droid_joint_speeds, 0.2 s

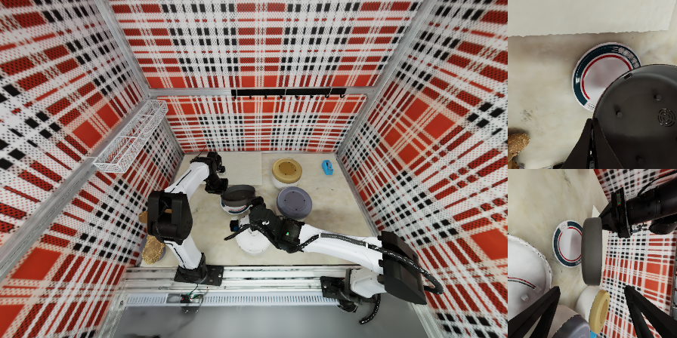R joints 70 96 64 -2 28 -64, 241 108 187, 70 52 -50, 49 17 85, 87. L joints -2 102 81 -65 10 -2, 341 262 112, 6 -18 -98, -1 -98 18, 4. Camera -49 62 796, 64 6 -77, 8 -100 -1

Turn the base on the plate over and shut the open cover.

[0.01, 0.01, 0.00, 0.01, 0.02, 0.00, 0.05, 0.00, -0.01, -0.02, 0.02, 0.00, -0.02, 1.00]
